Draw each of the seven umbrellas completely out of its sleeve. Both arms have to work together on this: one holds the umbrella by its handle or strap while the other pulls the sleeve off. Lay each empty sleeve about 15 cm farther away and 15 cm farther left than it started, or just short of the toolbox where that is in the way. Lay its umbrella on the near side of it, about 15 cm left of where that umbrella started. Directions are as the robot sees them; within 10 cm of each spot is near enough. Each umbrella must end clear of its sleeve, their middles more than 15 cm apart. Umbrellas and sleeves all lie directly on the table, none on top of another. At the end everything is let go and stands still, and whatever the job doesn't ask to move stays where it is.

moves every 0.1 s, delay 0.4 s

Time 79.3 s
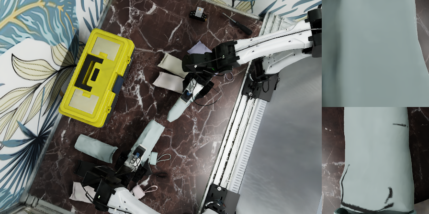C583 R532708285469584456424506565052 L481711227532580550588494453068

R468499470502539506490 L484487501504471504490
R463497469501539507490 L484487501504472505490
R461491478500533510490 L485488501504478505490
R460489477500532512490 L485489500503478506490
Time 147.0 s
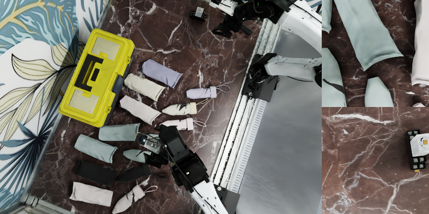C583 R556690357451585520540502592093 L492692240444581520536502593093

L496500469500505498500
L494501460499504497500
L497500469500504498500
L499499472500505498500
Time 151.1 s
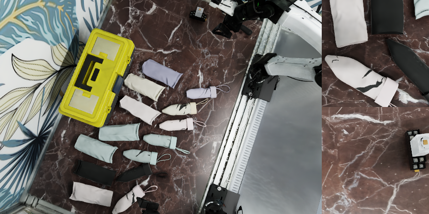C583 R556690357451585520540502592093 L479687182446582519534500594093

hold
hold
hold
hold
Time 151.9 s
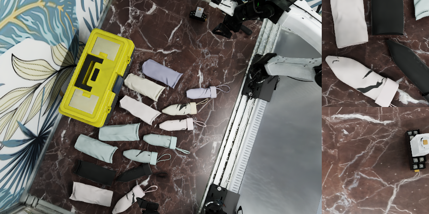C583 R556690357451585520540502592093 L479686182446582519534500594093

hold
hold
hold
hold
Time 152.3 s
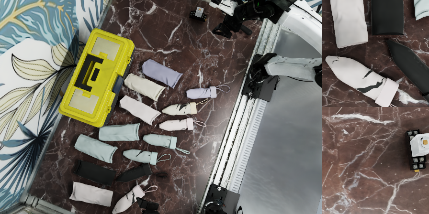C583 R556690357451585520540502592093 L479686182446582519534500594093

done
